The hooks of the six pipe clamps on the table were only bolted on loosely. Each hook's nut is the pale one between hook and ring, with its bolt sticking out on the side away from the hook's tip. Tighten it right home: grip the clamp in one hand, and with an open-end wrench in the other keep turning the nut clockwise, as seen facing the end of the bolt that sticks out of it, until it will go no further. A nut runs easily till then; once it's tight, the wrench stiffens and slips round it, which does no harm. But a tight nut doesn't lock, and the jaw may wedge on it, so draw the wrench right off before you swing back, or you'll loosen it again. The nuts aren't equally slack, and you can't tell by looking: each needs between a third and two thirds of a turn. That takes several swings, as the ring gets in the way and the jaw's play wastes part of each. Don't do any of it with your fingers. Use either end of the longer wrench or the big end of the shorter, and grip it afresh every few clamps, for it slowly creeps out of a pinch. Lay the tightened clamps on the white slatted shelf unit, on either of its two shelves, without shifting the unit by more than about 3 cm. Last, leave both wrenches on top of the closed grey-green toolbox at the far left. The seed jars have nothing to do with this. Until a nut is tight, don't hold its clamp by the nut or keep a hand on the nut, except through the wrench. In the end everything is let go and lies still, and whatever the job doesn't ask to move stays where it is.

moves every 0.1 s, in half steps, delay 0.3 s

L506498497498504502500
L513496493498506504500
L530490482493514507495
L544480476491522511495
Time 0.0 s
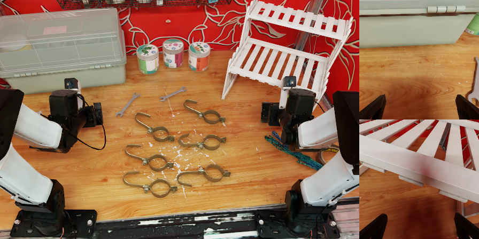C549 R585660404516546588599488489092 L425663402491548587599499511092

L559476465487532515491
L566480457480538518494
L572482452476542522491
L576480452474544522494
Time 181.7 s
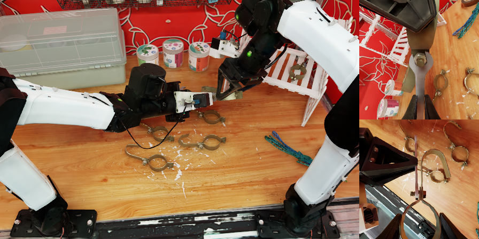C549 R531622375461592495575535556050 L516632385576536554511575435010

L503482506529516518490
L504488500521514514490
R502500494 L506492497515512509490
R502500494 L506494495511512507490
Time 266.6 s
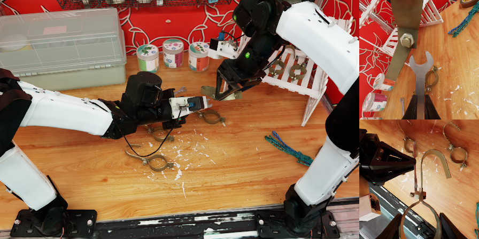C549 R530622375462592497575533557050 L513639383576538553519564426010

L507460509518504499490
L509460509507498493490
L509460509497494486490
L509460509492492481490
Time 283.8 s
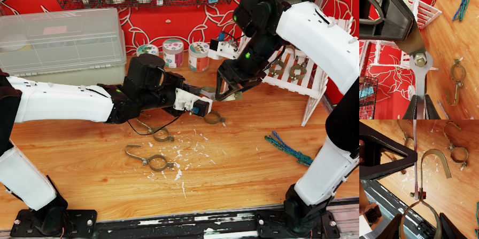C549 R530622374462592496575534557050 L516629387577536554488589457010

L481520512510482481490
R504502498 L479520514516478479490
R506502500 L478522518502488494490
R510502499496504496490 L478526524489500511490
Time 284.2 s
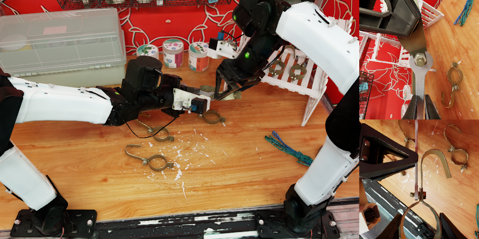C549 R530622375461592497574534558050 L515629387578533554496588452010

R510502499496504496490 L486528519478512522490
R508504497496504496490 L488530519469518532490
R508506495494504496490 L487532513487502517490
R509510491492502495490 L485536507502486502490
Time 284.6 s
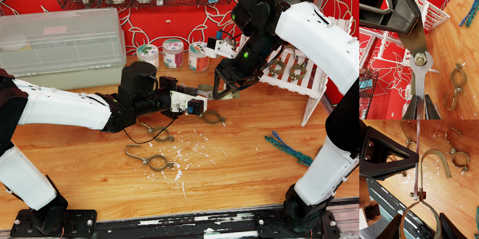C549 R529622375460591497573534559050 L514629388579527555502589454010

R509510487493502493490 L485536507508482497490
R509510491494500496490 L481534510506482498490
R504508496 L479532516502482504490
R502506500 L478532518500484506490
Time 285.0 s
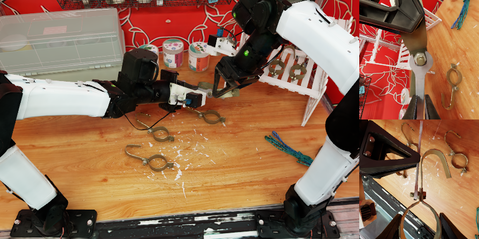C549 R529621376459591498574534558050 L514628388581534547494586449010

R502506502 L478530518500484506490
R502504502 L478530518500484506490
R502504500 L478528518500484506490
L481526516498486506490
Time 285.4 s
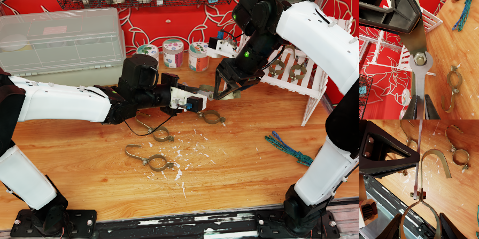C549 R529622375460592497574535557050 L515629387582532548495587451010

R504502498 L483526515498488506490
R504500496 L485524513495490508490
R504500494 L487524511495492508490
R504500494 L489522509495492508490
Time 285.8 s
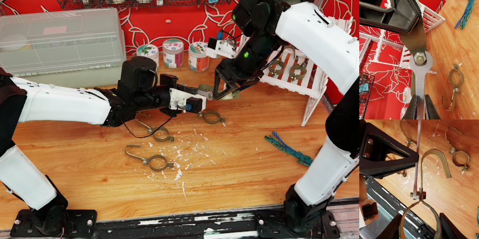C549 R529622375459591497574534558050 L514629388581530550497588452010

R505500492 L489522507495494508490
R505500492 L489522507495494508490
R505498490 L492520505496496506490
R505498490 L492518505496496506490
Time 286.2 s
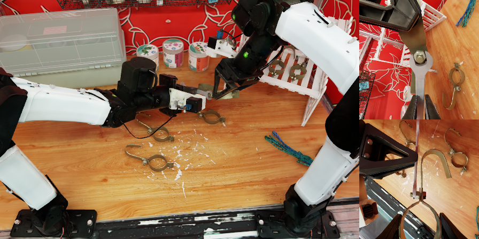C549 R529622376460592498574534558050 L513630389580530552498588452010

R503496490 L492516505496496506490
R503496490 L492516503498498506490
R496494498
R480490524511500511490 L526484474503516492490
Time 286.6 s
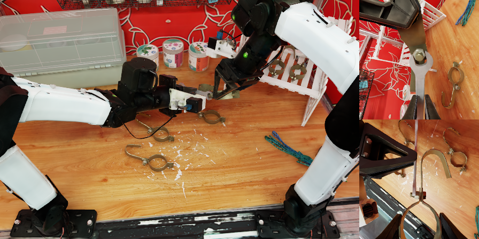C549 R530623376462592498575533557050 L512631389578532553498587451010

R475488534517500513490 L535478469503522490490
R475488534517500513490 L533478469503520490490
R475488532515500513490 L528478474503518490490
R478490526513500511490 L522480482503514492490
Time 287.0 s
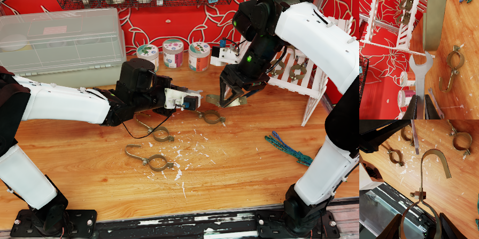C549 R533624370467594490577533554050 L507635394571537560498586449010

R482490521511500509490 L513484491502510494490
R489492515507500507490 L506488497502506496490
R493494507 L502490498
R496494502 L500492502
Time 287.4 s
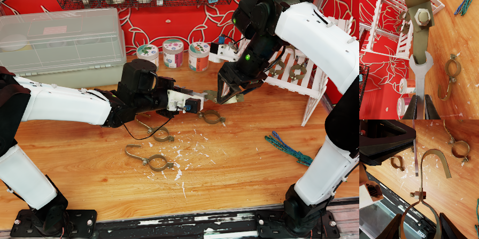C549 R532623373464593493576533556050 L510634391575536556497586449010

L498494502
L498496504
L498496502
L500496502
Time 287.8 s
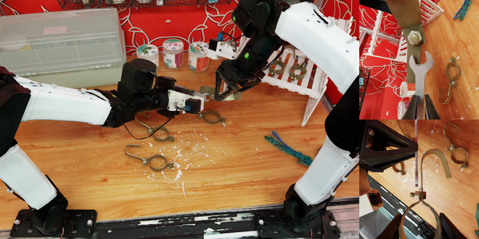C549 R530623375462592496575534557050 L511633390577534553496587450010

L500496502
L500496502
L498496502
L500496502
L500496502
L500496502
R506502502502504498490 L492494499
R507502509504506498490 L486492497
R514506521512516495490 L469492489498496500490
R521510534521524494490 L453500482492492503490
R532518547527532490490 L433518481481484508490
R537520559531538486490 L421534484471478512490
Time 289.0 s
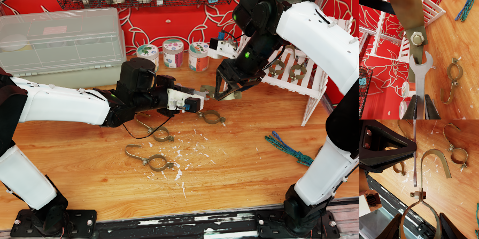C549 R530622375461592498576533556050 L511631390578532554498587452010

R538522569535544485490 L415550487461470513490
R540522576537546485490 L410562491453466514490
R540520578539548485490 L408570491447462516490
R540514579541548485490 L406574490445460516490
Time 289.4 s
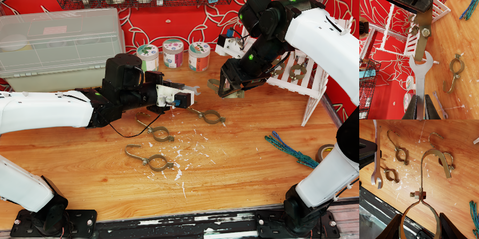C549 R534622378464592513584526549050 L503625388575532558502587450010

R540512579543550485490 L407568488443458515490
R541510582545550486490 L409558489445458514490
R540508579547550486490 L411546489447458512490
R539504581547550486490 L411542489449456510490
